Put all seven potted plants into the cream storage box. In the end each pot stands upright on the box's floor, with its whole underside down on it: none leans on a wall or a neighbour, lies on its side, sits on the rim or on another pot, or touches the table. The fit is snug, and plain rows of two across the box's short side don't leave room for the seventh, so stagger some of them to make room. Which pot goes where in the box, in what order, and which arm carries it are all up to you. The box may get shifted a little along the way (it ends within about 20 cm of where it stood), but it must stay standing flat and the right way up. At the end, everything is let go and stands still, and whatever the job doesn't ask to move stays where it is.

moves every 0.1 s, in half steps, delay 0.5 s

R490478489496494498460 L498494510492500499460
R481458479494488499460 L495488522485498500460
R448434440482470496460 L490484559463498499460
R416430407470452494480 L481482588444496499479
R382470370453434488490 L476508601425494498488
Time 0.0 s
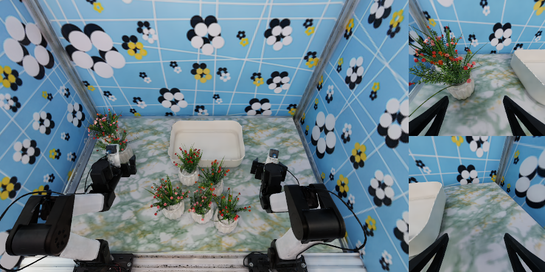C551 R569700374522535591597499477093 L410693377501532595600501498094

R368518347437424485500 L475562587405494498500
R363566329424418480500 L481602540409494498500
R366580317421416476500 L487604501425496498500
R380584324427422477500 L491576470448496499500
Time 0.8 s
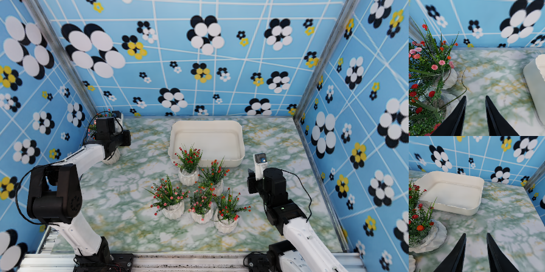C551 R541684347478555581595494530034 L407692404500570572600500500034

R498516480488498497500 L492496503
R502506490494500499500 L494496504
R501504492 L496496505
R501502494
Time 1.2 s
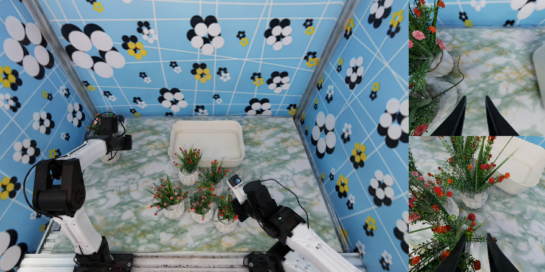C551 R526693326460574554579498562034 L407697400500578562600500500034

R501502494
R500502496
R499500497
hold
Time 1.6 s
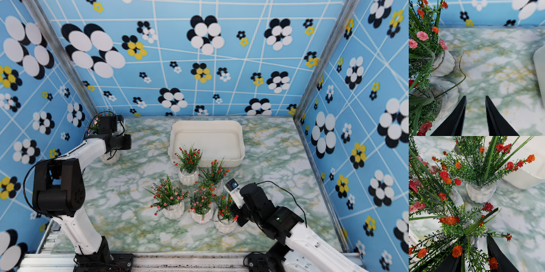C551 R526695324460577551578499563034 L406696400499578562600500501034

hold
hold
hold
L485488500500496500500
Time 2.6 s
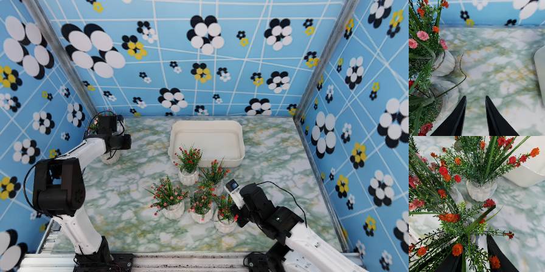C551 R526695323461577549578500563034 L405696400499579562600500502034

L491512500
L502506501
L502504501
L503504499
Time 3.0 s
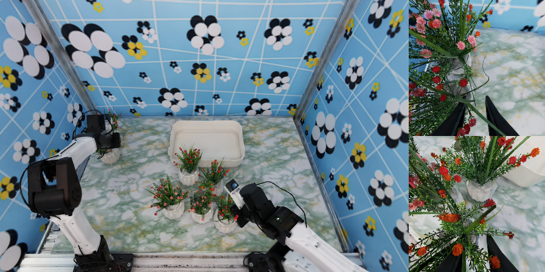C551 R526695323460577549578500563034 L391695400491579561599500514034

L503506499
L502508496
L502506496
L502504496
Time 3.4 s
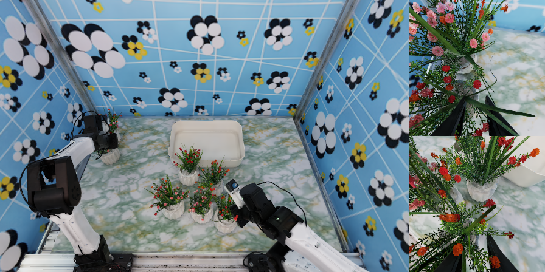C551 R526695323460577549578500563034 L390696400491579561599500515034

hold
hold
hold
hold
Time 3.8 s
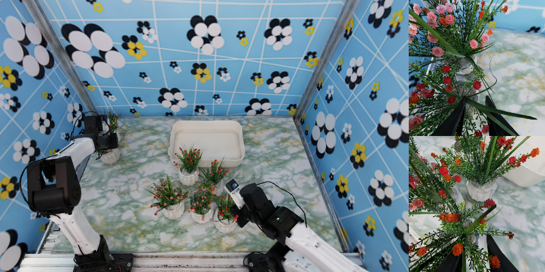C551 R526695323460577549578500563034 L390697400491578562599500515034

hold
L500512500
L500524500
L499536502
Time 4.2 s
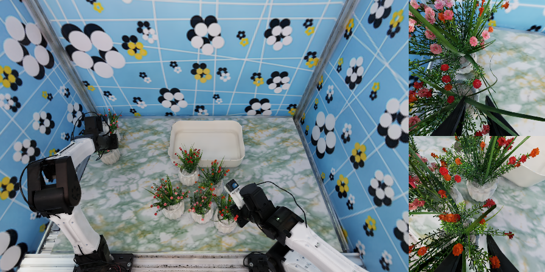C551 R526695323460577549578500563034 L390697400491578561599500515034

L498544504
L498534506
L498522506
L498506506
L498500506
L498502504
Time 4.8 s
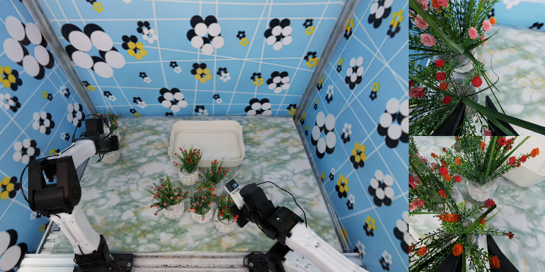C551 R526695323460577549578500563034 L390701399491579561599500515034

hold
L497504501
L497504501
L499504502
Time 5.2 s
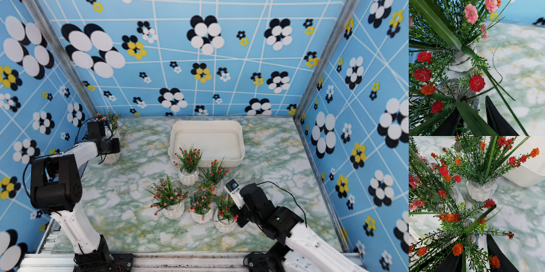C551 R526695323460577549578500563034 L390704399491578561599500515034

L498504499
hold
hold
hold
hold
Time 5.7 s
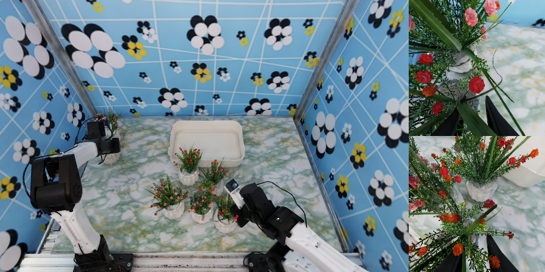C551 R526695323460577549578500563034 L390704400491578562599500515034

hold
L500500500500498500467
L500500500500498500467
L500500500500498500487
L502500501500500500490
L502500501500500500490
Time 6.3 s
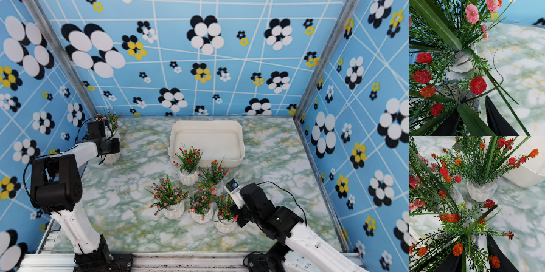C551 R526695323460577549578500563034 L390704400491578561599500515034

L502500501500500500490
L502476501
L502452501
L504400502
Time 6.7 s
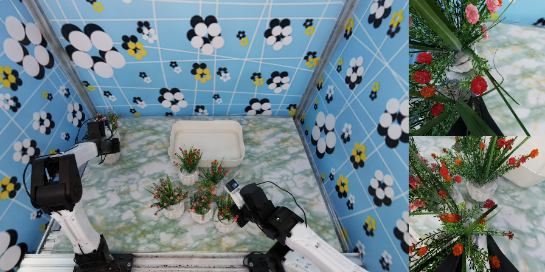C551 R526695323460577549578500563034 L390704400491578561599500515012

L506350502
L532304516509506500490
L560274522515512500490
L609304526517520501490
L648350521515528500490
L669414517509532500490
L668446521507530499490
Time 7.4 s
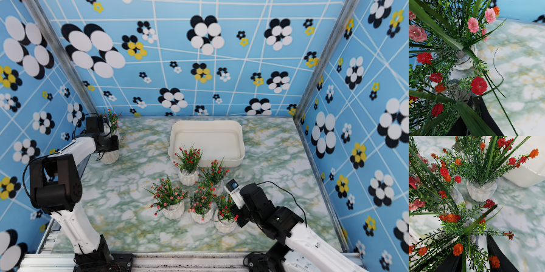C551 R526695324460577549578500563034 L390695400492582556599500515012

L659460534512528498490
L655466545513528499490
L656464548516528498490
L659452551520528498490
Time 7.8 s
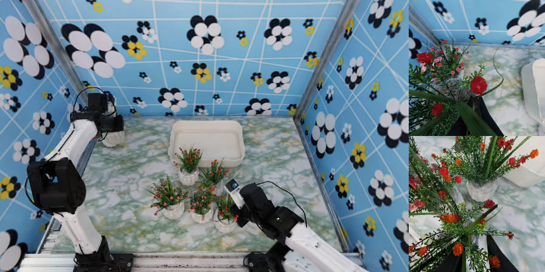C551 R526695324460577550578500563034 L411672406501578563600499500012

L659448551521528496490
L661446550521528496490
L648462545521528496490
L638478538519526497490
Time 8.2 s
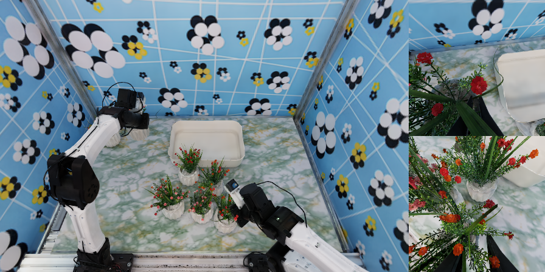C551 R526695324460577550578500563034 L438674411513578561598498481012

L599486523513520499490
L566480518512514497490
L531466509512508497490
L512450507512506497490
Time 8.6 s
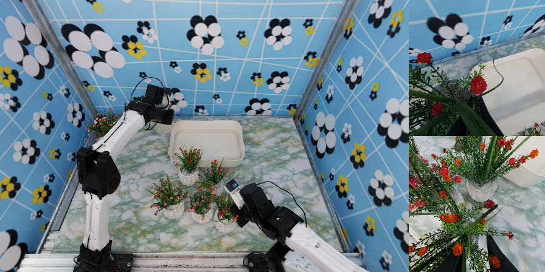C551 R526695324460577550578500563034 L465673419525574563594498465012

L506440511515504496490
L506442511515504496490
L505450509515502496490
L505454509513502495490
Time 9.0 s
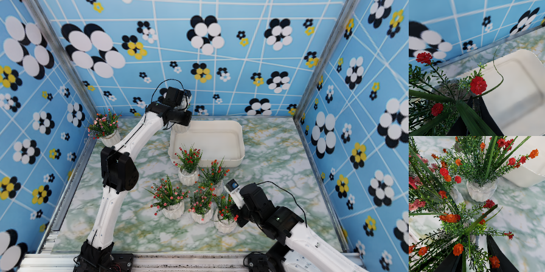C551 R526695324460577550578500563034 L479680421530575559590499457012

L505454509513502495490
L505456509513502495490
L503458508512500497490
L502464505511500496490
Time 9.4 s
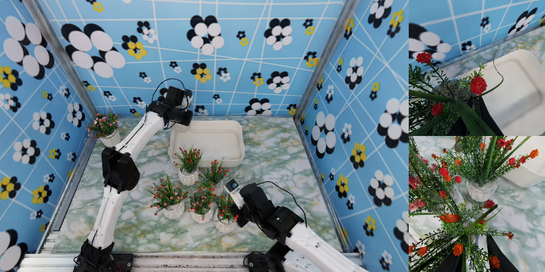C551 R526695324460577550578500563034 L479678421530574560590499456012

L501470503508500497490
L500474500
L500478496
L498482495
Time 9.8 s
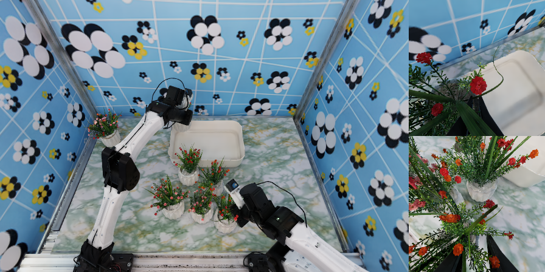C551 R526695324460577550578500563034 L480676422531573562590500455012

L500488496
hold
L501514498
L501522498495500502490
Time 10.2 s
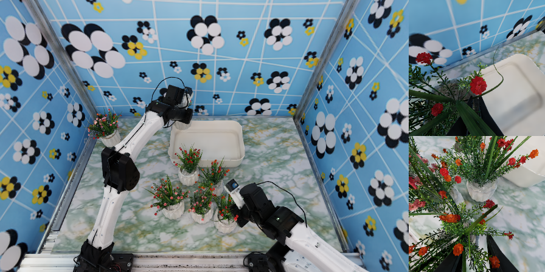C551 R526695324460577550578500563034 L480674423532571563589500455012

L501522498495500502490
L501520498495500502490
L501520498
L500518500
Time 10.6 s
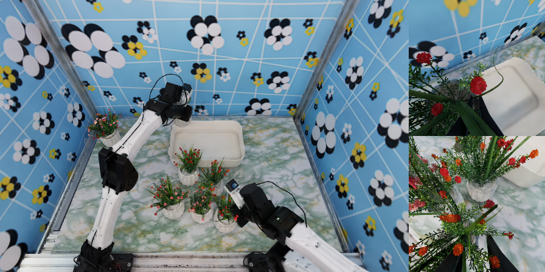C551 R526695324460577550578500563034 L480670423533568565589500455012

L500518500
L500518500
L500516500
L502514501
L501514503
L501512503
L501508503
hold
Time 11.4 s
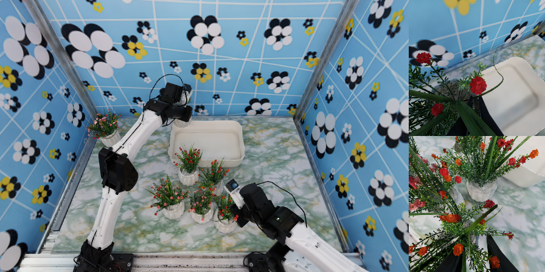C551 R526695324460577550578500563034 L480670422532569565589500455012

L500492500
L502488501
L501488503
R501514498 L499502502501500498490
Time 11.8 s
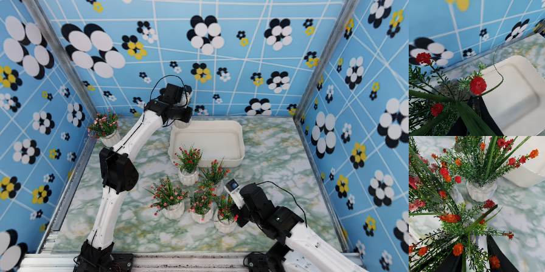C551 R526695324460577550578500563034 L480673422532571563589500455012

R501526498 L499518502500500500490
R502542496 L501540503497500501490
R505558493 L499560502494500504490
R505550493 L499562502494500504490
R502534496 L501562507495500502490
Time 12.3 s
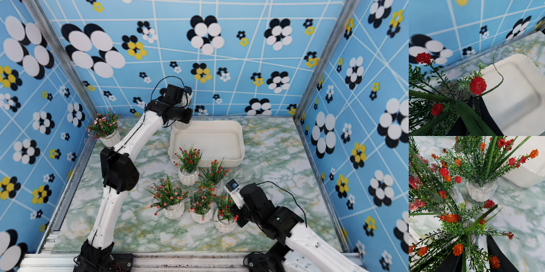C551 R526695324460577550578500563034 L480674422532571563589500455012

R501520498 L503572508495500502490
R502520496 L503584508492500503490
R505522493 L501598507489500504490
R506524492494500498500 L501602507489500506490
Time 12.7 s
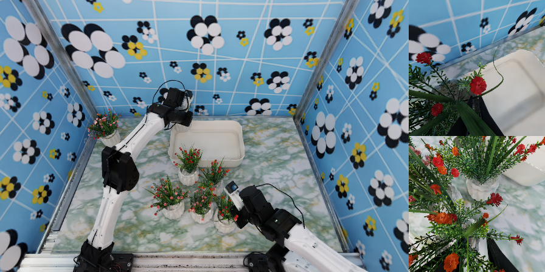C551 R526700323460577550578500563034 L480680422530573561589500455012

R508526492493500497500 L500596504489500506490
R508526492493502495500 L498586504491500505490
R508520492495500496500 L497564501492500503490
R504510495 L498546499
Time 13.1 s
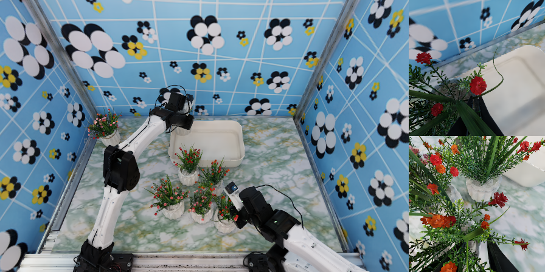C551 R525700324459575551578500563034 L480689423530575559589500455012

R503504499 L496532498
L496524498
L496522498
L495524496
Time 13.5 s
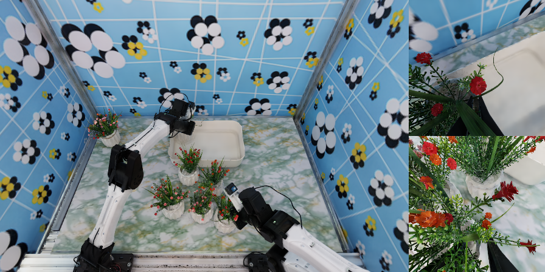C551 R526702323460577550578500563034 L481700424528578556589500455012

L495526496
L495524496
L495516496
L496510498
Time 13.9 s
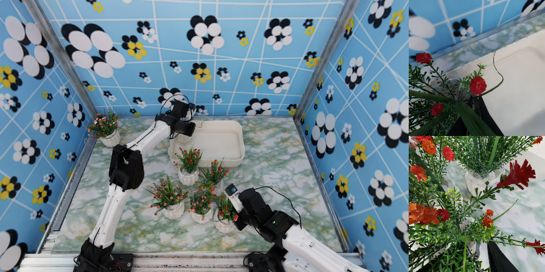C551 R526703323460577549578500563034 L481701424528578556589500455012

L497506501
L498506499
L496506498
L496506498
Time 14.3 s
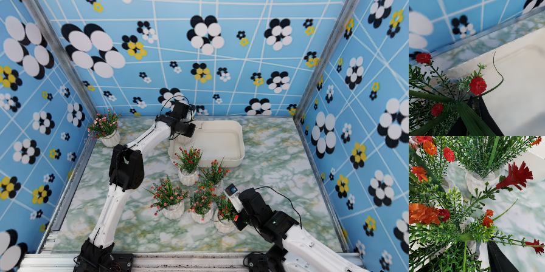C551 R526703323460577549578500563034 L481703424528579555589500455012

L496506498
L496506498
L498504499
L498504499
L498504499
L498504499
L498504499
L498504499
L498504499
L498504499
L498504499
L499504497
L499504497
R500500500500500500466 L499504497499500502514
R500500500500500500466 L499504497499500502513
R500500500500500500488 L499504497499500502510
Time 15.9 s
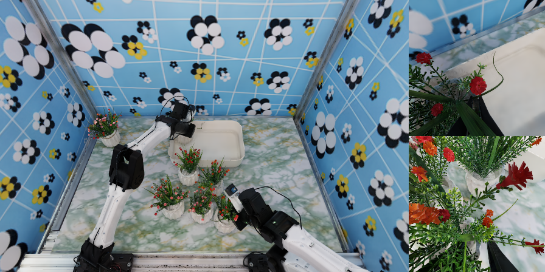C551 R526703323460577549578500563034 L480703424528578555589500455012

R501500498498500499489
R501500498498500499489 L504498495
R501500498498500499489 L504498495
R501476498 L504476495
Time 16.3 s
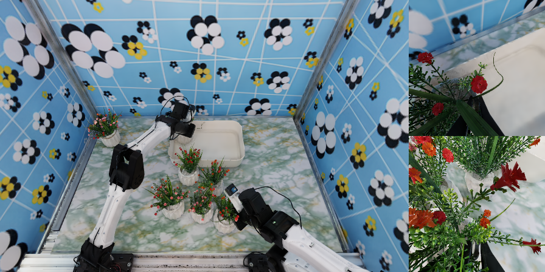C551 R526703323460577550578500563012 L480703424528579555590500455024

R501452498 L504452495
R500400500 L503402499508500497500
R497350507 L499366502514500493500
R492320523507502505490 L467388496509494495500
R494322528505504504490 L437404494503488499500
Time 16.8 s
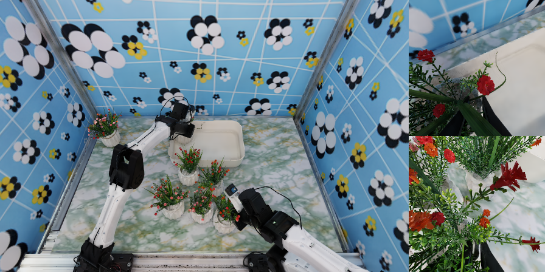C551 R526703323460577549578500563012 L480704424527579555590500456024

R496374559500508500490 L382430495496478500500
R498416589498510499490 L343440499495470502500
R493456621499512502490 L317446499497466501510
R484468641507510505490 L311450499503464499510
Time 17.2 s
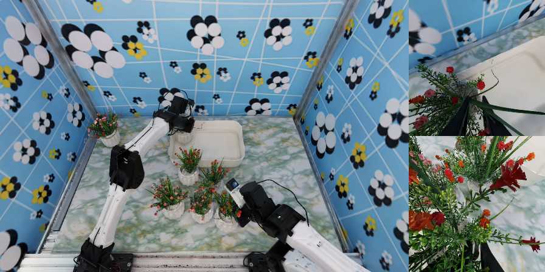C551 R525684324460577549578500563012 L480692425529577557590500456024

R473466658513510510490 L319454500508464497506
R467450671522510514490 L327452506512466497500
R464440683526510516490 L331456514516466498500
R465440685528512516490 L331462514516466498500
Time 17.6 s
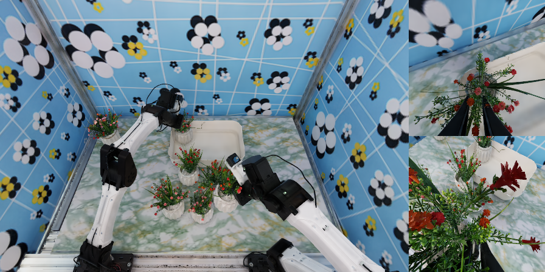C551 R526670336467581549582499557012 L459689425519581555594500467027

R468444684526512516490 L328474510516466498500
R471446682524514515490 L328482510515466500500
R473448682522514514490 L341498509515470500500
R476448681522516514490 L355508513515472500500
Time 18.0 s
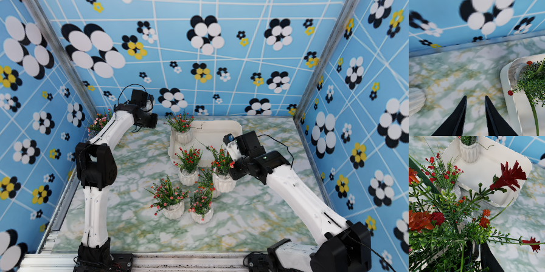C551 R524673359472583549587499550012 L428690424507583556599500487032

R479452678520518513490 L401514512513480501500
R483458674519520511490 L438518512511488500500
R491474657516520509490 L475518513506496501500
R495492642512520507490 L496514509
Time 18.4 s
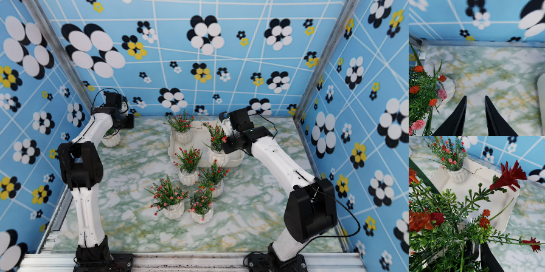C551 R520672387474580555590499545012 L398693425496582557600500507032

R503502599506518507490 L503506508
R506504566504514506490 L504498506
R510494528502510505490 L504498506
R508478517507508505490 L504498506
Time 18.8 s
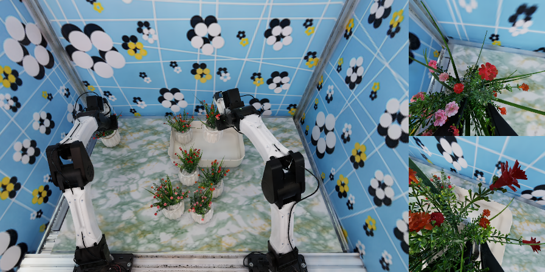C551 R515670415475574562592499538012 L382696425490580559599500517033

R507466514510508507490 L503500503
R504464517512506507490
R504464517512506507490
R504464517512506507490
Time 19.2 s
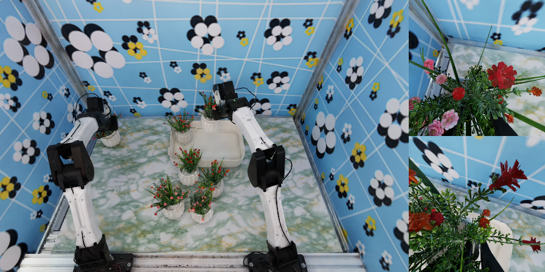C551 R515675427478575563594499534012 L382697426490580560599500517033

R504464517513506506490 L502496501
R503466514511504505490
R502468512509502504490
R500474509507500503490
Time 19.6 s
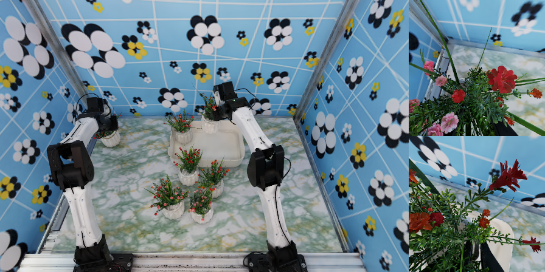C551 R515676427479575562594499533012 L382697426489579560599500517033

R498486504
hold
R497504497
R498506495
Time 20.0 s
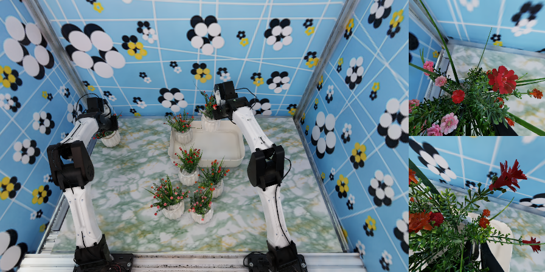C551 R515673428479573565595500531012 L382697426489579560599500517033

R500506496
R500504496
R500504496
R499504497
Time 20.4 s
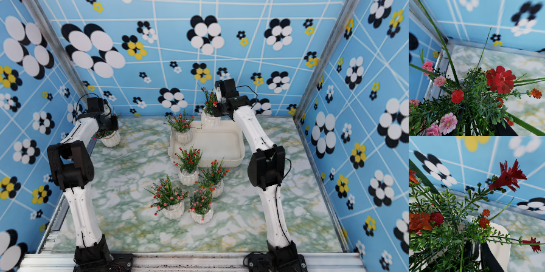C551 R516671429478571567595500530012 L382697426490579560599500517033

R499504497
R499504497
R499504497
R499504497
R499504497
R499504497
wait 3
R501516498 L504510500
R503532499496500498490 L508524501
R503546499 L510536502
R501538507500500500490 L508544501
